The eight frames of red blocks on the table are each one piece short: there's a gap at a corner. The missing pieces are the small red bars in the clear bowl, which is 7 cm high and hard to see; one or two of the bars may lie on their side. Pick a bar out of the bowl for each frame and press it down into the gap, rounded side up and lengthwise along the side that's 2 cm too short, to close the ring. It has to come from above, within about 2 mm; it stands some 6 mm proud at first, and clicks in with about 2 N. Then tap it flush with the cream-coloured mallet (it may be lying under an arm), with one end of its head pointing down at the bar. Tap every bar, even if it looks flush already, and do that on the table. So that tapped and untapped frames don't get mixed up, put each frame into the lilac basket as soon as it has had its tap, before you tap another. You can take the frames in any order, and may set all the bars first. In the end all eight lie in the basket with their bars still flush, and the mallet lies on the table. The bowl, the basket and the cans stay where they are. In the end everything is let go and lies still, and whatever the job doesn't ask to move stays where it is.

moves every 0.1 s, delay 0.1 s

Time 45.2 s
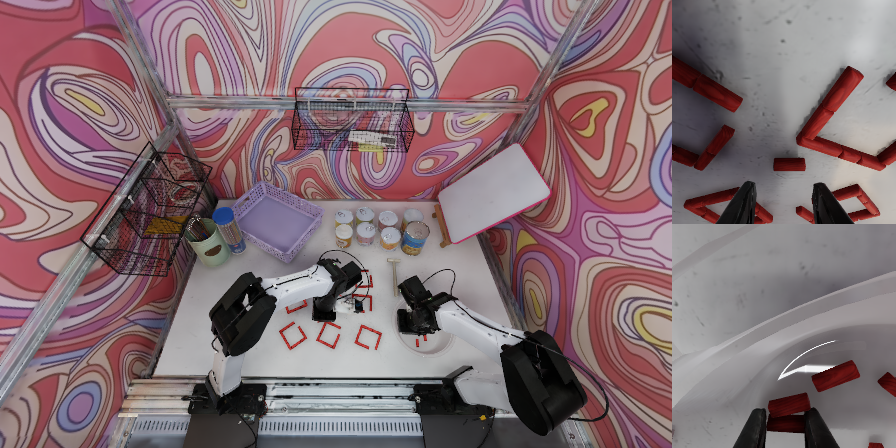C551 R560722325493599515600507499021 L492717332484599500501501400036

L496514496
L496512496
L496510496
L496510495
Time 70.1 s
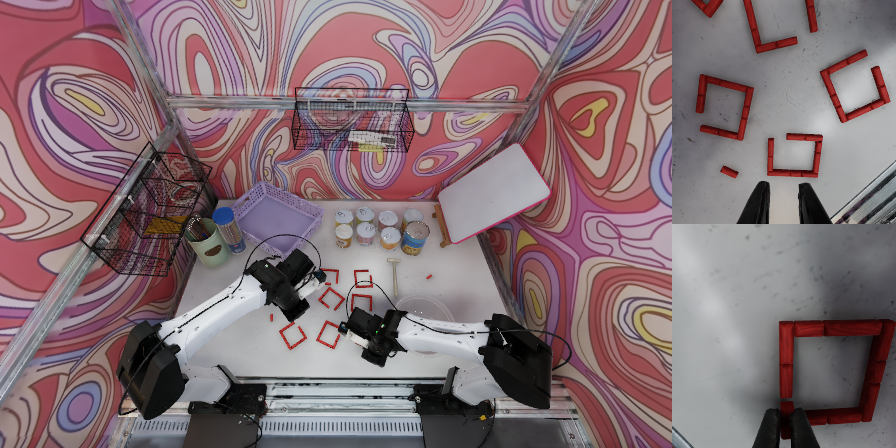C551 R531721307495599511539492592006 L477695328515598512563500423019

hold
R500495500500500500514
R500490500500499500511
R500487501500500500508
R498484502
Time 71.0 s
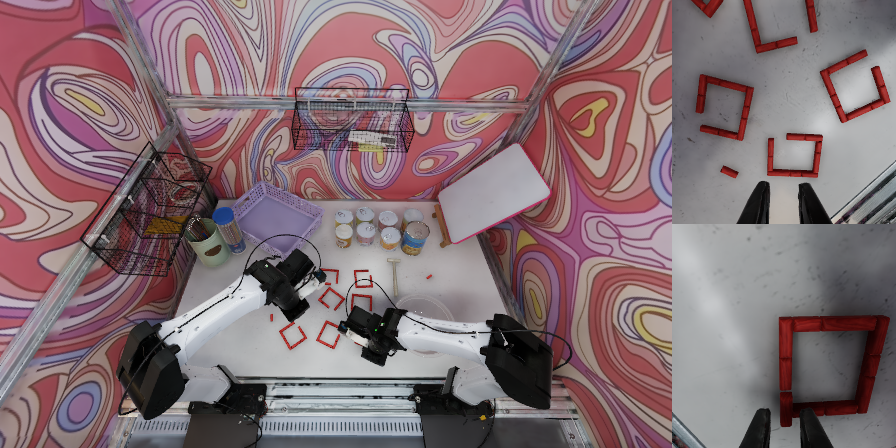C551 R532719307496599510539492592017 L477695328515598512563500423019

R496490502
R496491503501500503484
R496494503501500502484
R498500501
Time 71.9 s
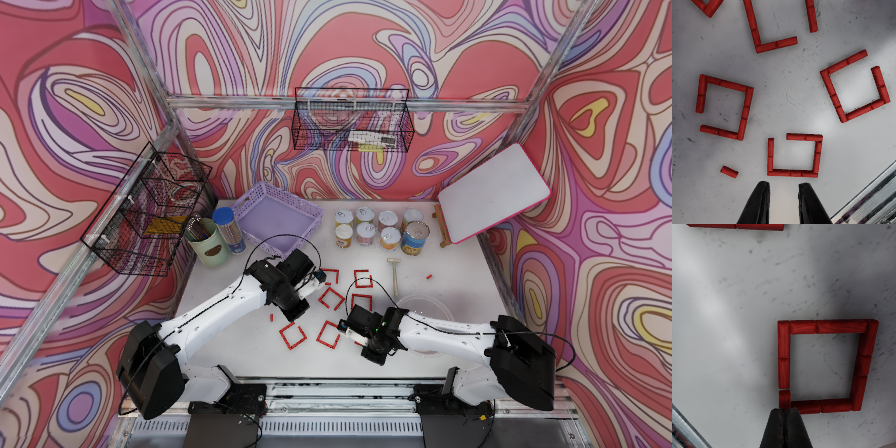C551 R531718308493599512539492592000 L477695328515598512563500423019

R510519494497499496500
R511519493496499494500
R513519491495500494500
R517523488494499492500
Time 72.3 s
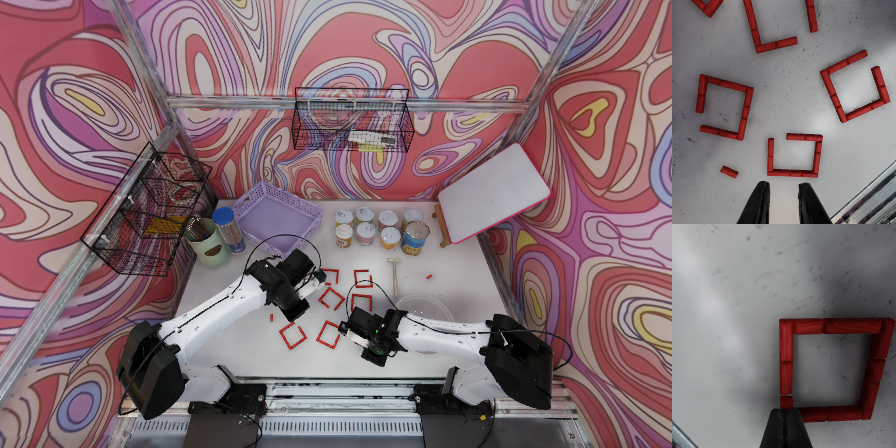C551 R531720307495599511539492592000 L477695328515598512563500423019

R517522489494500492500
R516521489494499492500
R505507497498500498500
R497498503501500502500
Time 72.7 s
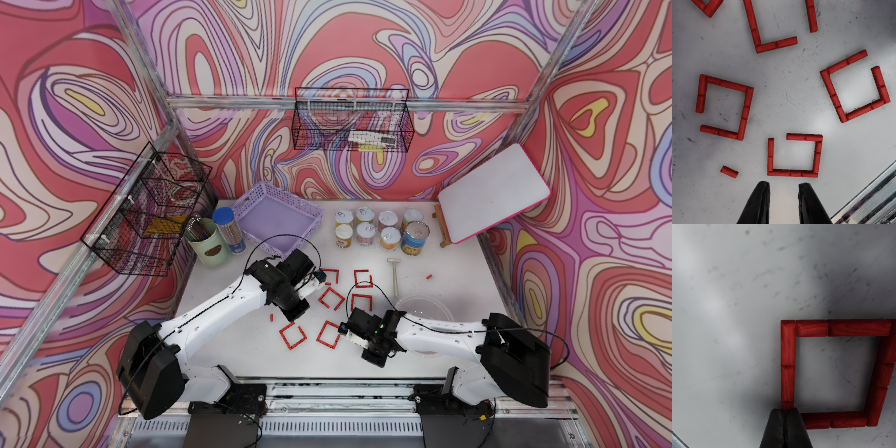C551 R532721307495599511539492592000 L477695328515598512563500423019

R497498502
R498499502
R498499501
R498499502
R498499501
R498499502
R498499501
R498499501
R498499501
R498500501
R498500501
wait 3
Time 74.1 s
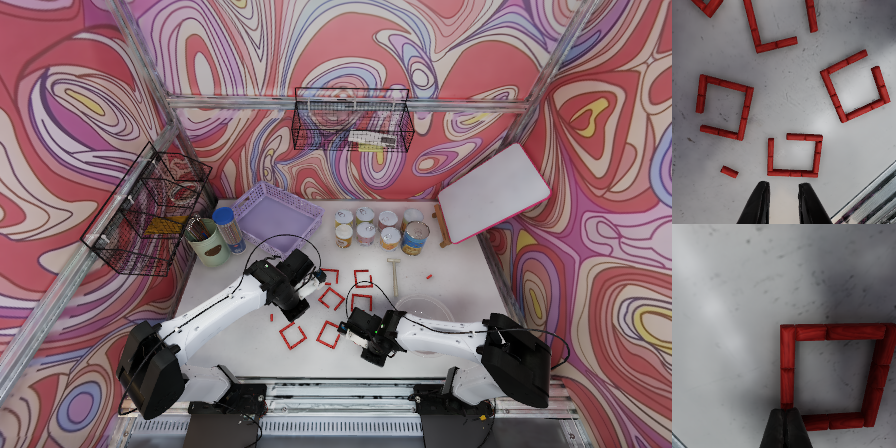C551 R531721307494599511539492592000 L477695328515598512563500423019

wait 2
R501495500500502499519
R501489500500505500519
R503480501500510500513
R507474502500515500500
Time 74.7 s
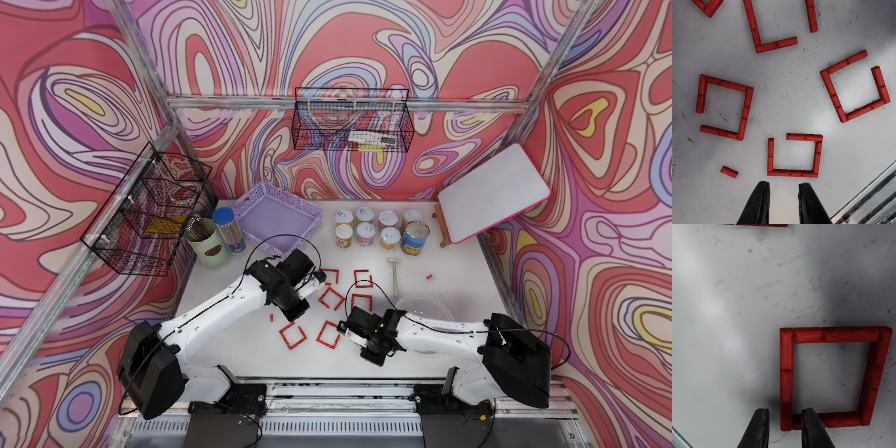C551 R530719308493599511539492592018 L477695328515598512563500423019

R512469505499521500500
R518466508499526499500
R525468512498529498500
R529471515498530498500
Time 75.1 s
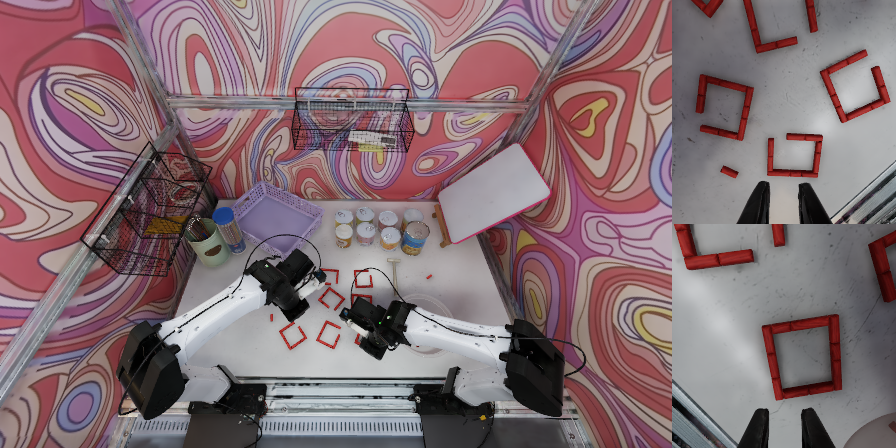C551 R530709311490599513555494583018 L477695328515598512563500423019

R534476518498530497500
R536479521499530497500
R537482524499529497500
R537484526500529498500
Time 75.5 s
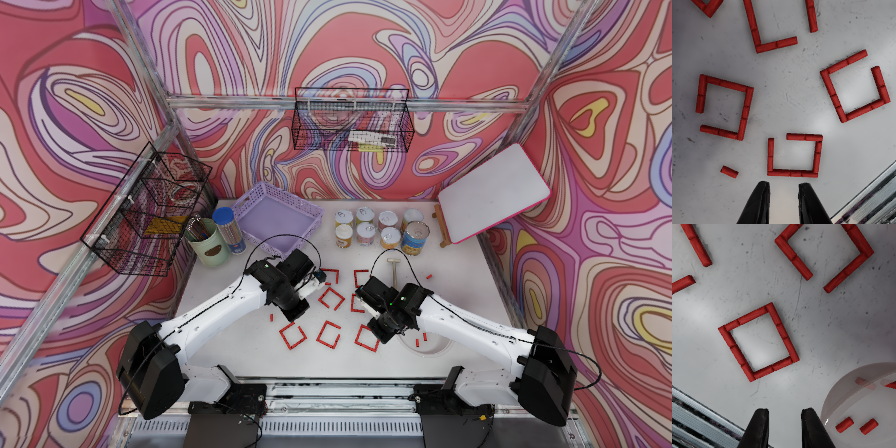C551 R537700318493599515577496564018 L477695328515598512563500423019

R537488528500528498500
R537490528500527498500
R528494520500519498500
R527497521500518498500 L500500500500497500500
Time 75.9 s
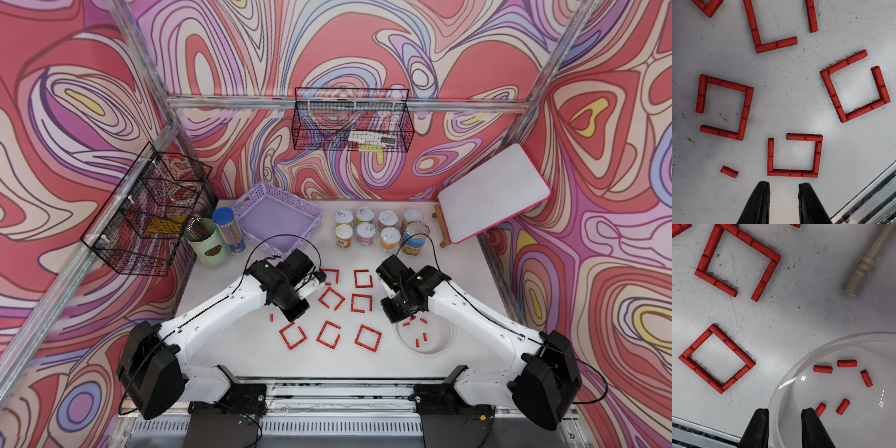C551 R547696328496598517592497540018 L477695328515598512563500423019

R528501523499519498500 L500500500500495500500
R525502521499517497500 L500500501500495500500
R527503524499519498500 L498501500500492501500
R527504526500520498500 L497502501500489501500
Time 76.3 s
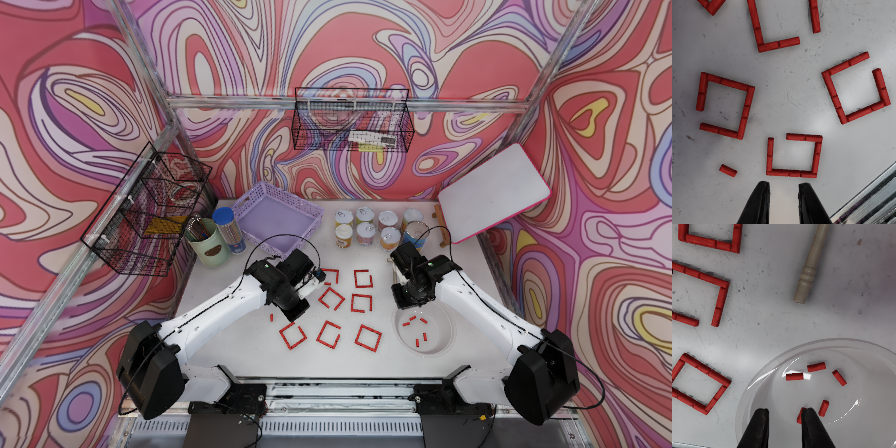C551 R555695335498598518597497523018 L477695328515598513566500425019

R524504523500518499500 L497503500500489501500
R526506527501520499500 L492506501499485501500
R527507529502521499500 L489508501499482501500
R523507526502518499500 L490507502499483501500
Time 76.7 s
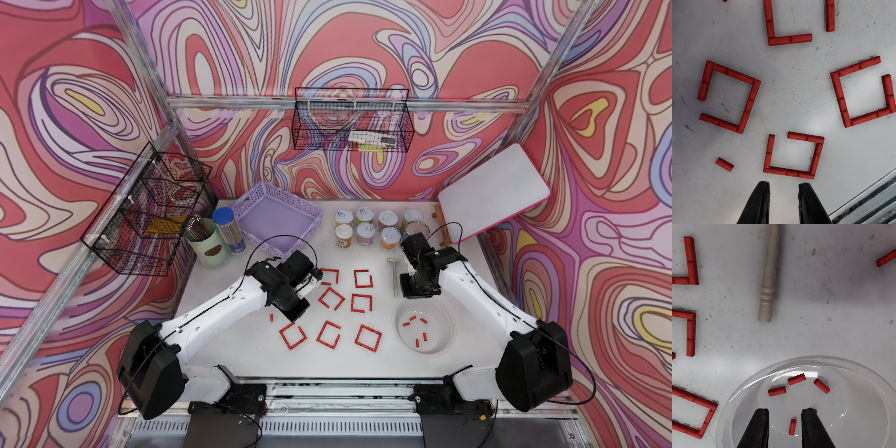C551 R562695342501598517600498505018 L475697327512598513574500432019

R524509528502519498500 L486509503500481500500
R526510530502521498500 L481510506500478500500
R523508526502519498500 L483509505501482500500
R526511527502521498500 L481508506502480500500
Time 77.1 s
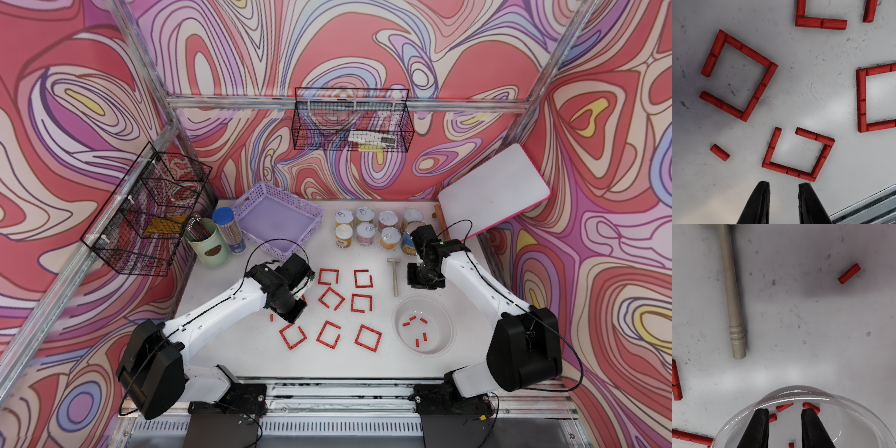C551 R569698351504598518599498487018 L471701327508599512584500446019

R527513528502523498500 L479510507502479499500
R530517532503527498500 L473514507501475500500
R532520532503529498500 L472516508501474500500
R528520528503529498500 L474516508502474500500
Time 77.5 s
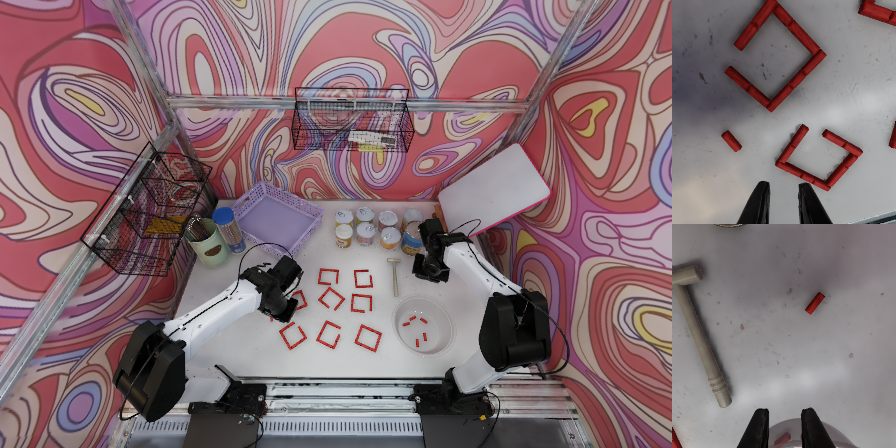C551 R576702359508598518594499466018 L464706328504599511594500465019

R525519526503528498500 L477515508502475499500
R519515519503522497500 L484509507502481499500
R516515514502521497500 L488507507502482499500
R514514511502520497500 L490506507502484500500
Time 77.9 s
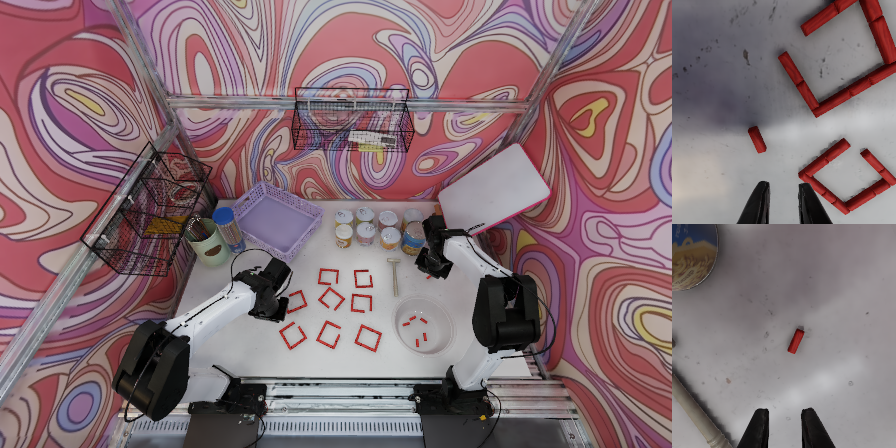C551 R582707366511598517584500446018 L457712329501599511599500486019

R514515511501520497500 L489508505501484501500
R514513508501517497500 L490508503500486501500
R513512506501515496500 L492507502500488501500
R511512504501515496500 L493506502500488501500
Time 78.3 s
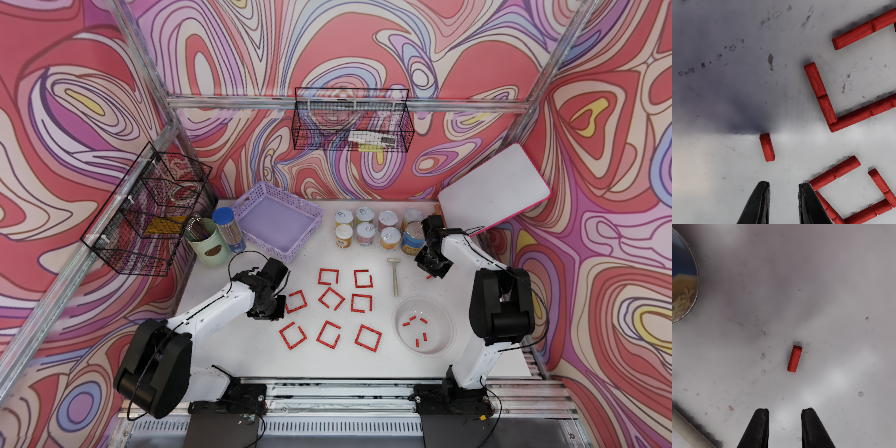C551 R584710369514598517575501434018 L455714330500599512600500500019

R511514503500515496500 L493505502500488501500
R510515502500515496500 L493506502500487501500
R510515502500515496500 L493506501499487501500
R509512502500512496500 L494505500499490501500
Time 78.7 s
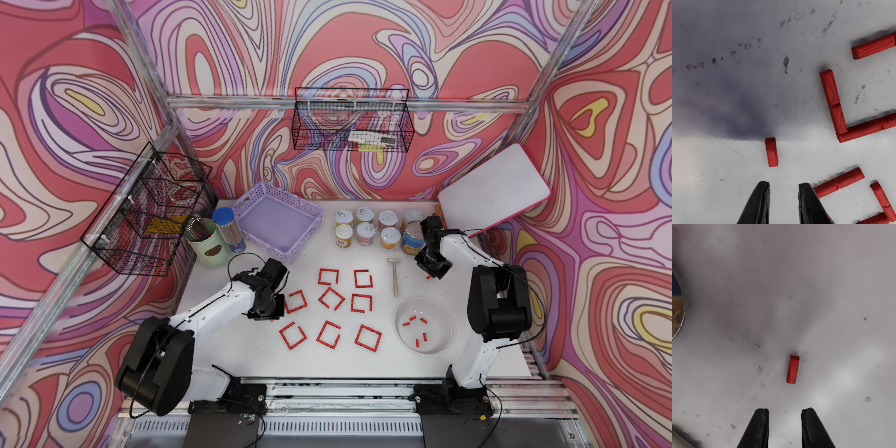C551 R585712370516597516568501426018 L454715330499599512600499509019

R508510501499508497500 L495503500499493501500
R507507500499506497500 L495502500500496501500
R507506499499505496500 L496502500500497502500
R507505500499504496500 L496502500500497502500
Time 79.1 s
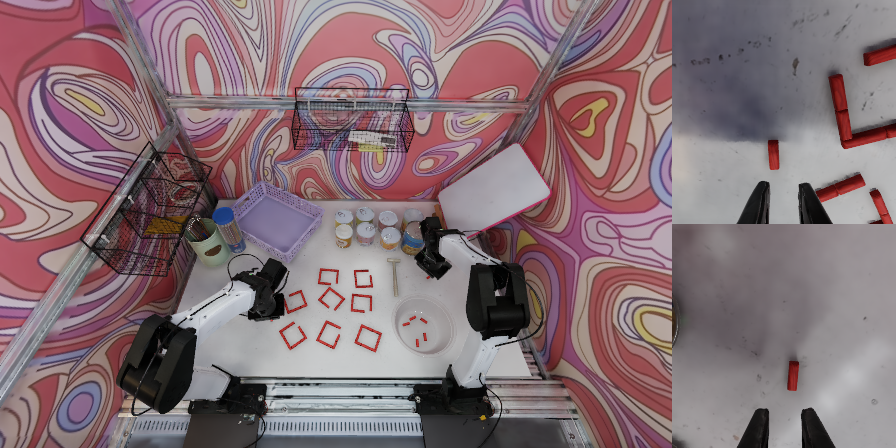C551 R585713370517597516563501423018 L454716330499599511599499515019

R507506499499503496500 L496501500
R506505499499503497500 L496501500
R504503499 L497501499
R503502499 L498501499
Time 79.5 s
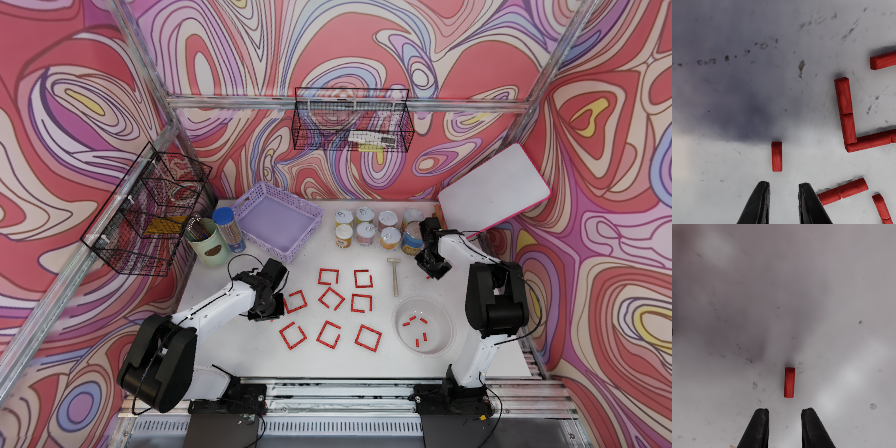C551 R586714370520597515561500421018 L453716331498599512599500517019

R502501499
hold
hold
hold
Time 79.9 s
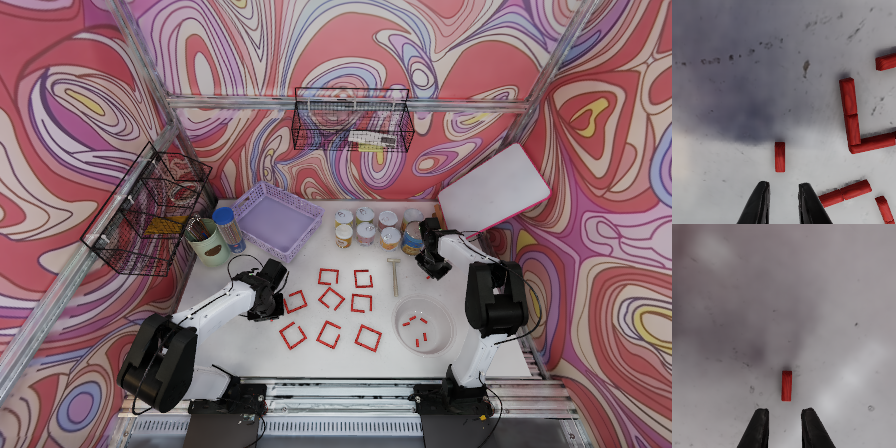C551 R587715370521597515561499420018 L453716331497599511599501517019

R500506501500501500500 L499505503501501499500
R501510503500503501500 L498509506
R501510503500503501500 L499509507
R501510502 L501509506
R499509501 L503508505502502498500
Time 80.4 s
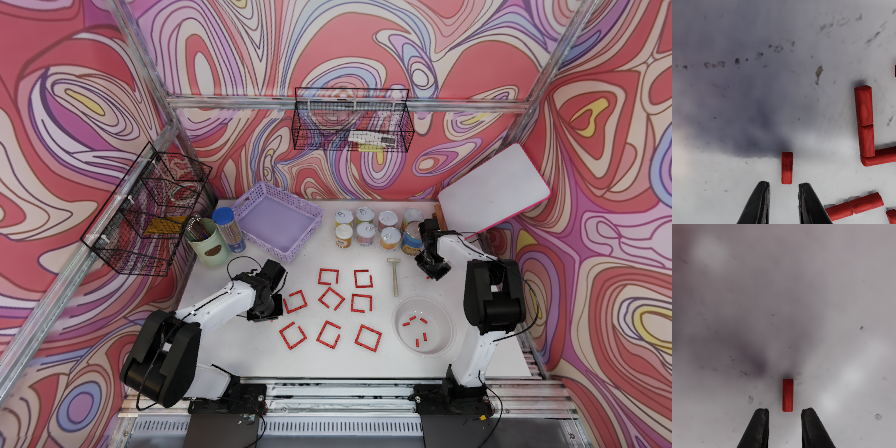C551 R587717371522597514559499419018 L451719331497599511598501519019

R499509500 L502509503
R499509498 L502506503
R499511495 L503505503
R499512494 L503505502501502499500
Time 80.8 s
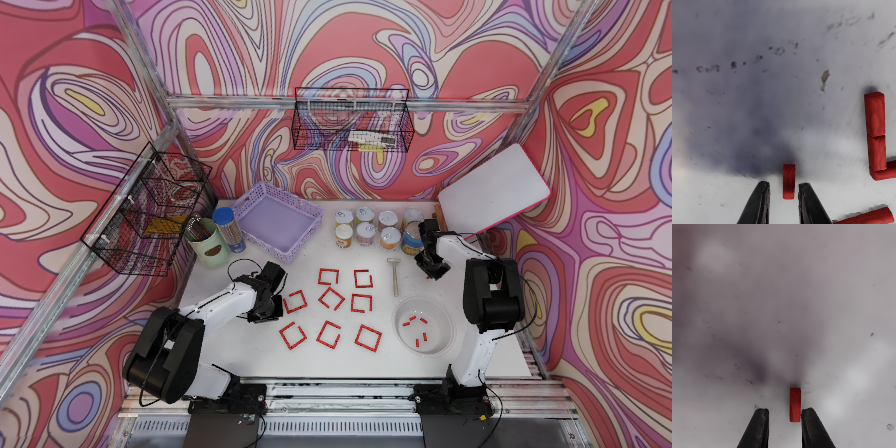C551 R587718372521596516558500419018 L451721331497599511598501519019

R499512493498500500500 L502507500
R499512493 L502507499499502499500
R499510493 L502504500
R499508494 L503502502
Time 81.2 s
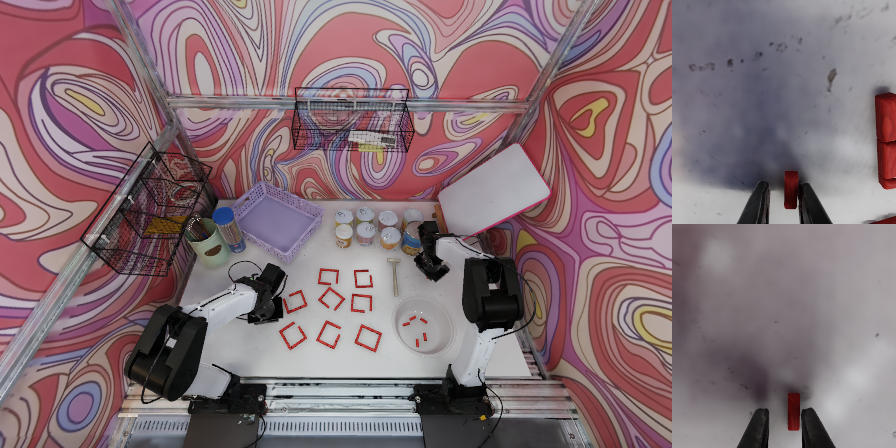C551 R587721372522596515558500419018 L451723331496599511598502519019

R499506495 L503500502
R499505495 L503500502
R499505494 L503500501
R499505494 L503500501
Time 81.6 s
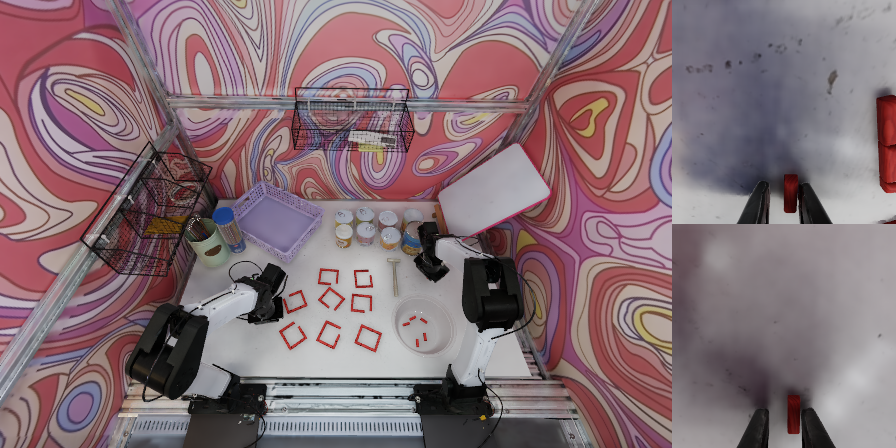C551 R587721372522596516558500419018 L451724331496599511598502519019

R499504495 L503500501
R499502497 L502500500
R499501498
hold
